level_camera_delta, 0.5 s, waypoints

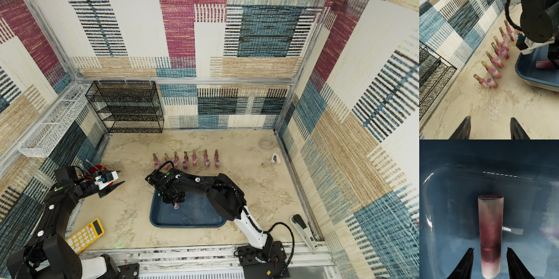R -151 876 372, -3 99 11, 99 2 12, 40. L -378 710 399, 63 43 65, 43 50 -75, 45. Camera 911, 1 75 66, 100 -2 0

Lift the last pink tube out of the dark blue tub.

R503516496499500497501 L501500500500499500499
